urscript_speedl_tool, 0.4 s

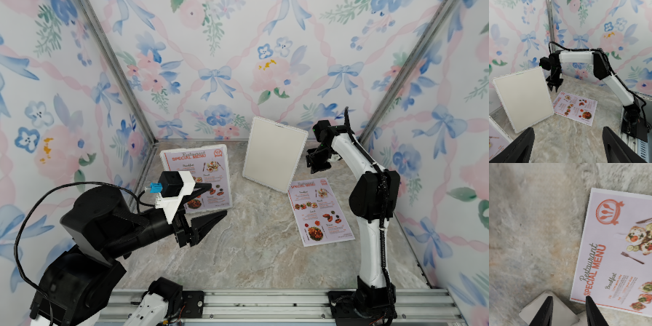R 302 710 541, -9 99 12, 27 14 -95, 32. L -65 371 199, 85 16 50, 50 0 -86, 69. Camera 797, 0 78 63, 100 0 0

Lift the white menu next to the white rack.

speedl(in_tool([0.005, -0.001, 0.030, -0.11, 0.02, 0.15]), a=5) # right
rq_move(168) # right
speedl(in_tool([0.000, 0.000, 0.000, 0.00, 0.00, 0.00]), a=5) # left
rq_move(61) # left
